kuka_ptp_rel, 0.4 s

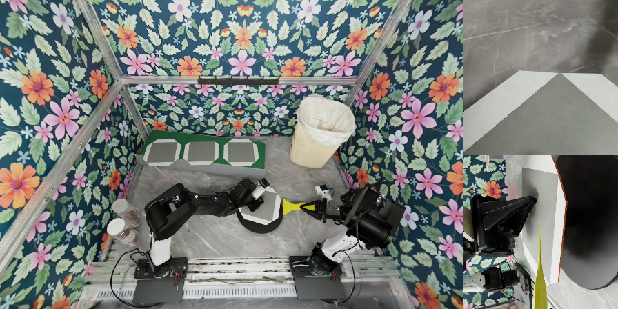R joints -40 92 42 -83 -63 -50, 192 -272 133, 32 88 -34, -6 -34 -94, 7. L joints -56 108 55 18 4 2, 268 -113 89, 40 -72 -57, -87 -49 0, 0. Camera -146 42 898, 64 -2 -77, -2 -100 1

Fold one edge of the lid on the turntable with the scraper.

R: PTP_REL {A1 -7.48, A2 -5.77, A3 -6.36, A4 -1.22, A5 2.88, A6 -2.40}
R: GRIP(0.0)
